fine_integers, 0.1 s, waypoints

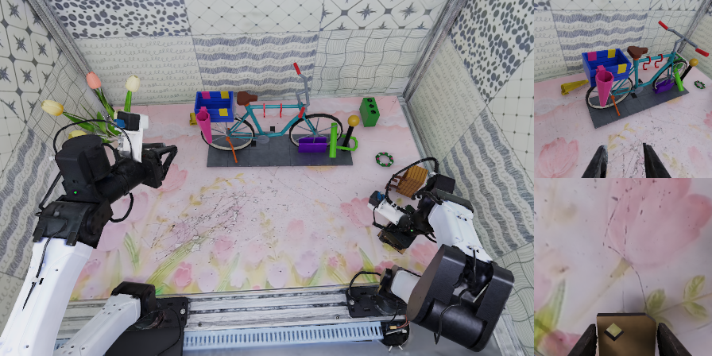R 171 -345 52, 18 20 -96, 68 -73 -2, 45. L 288 206 320, 79 -47 -38, -45 -88 16, 27. Camera -117 2 858, 51 -2 -86, -5 -100 -1
17135,-34504,5157,-27889,-10939,-3749,4520,28830,20579,32013,22923,-4259,14640,2691

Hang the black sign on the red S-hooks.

18686,-31047,8254,-26863,-10188,-3810,0,28421,18951,31598,22208,-5889,16351,4704
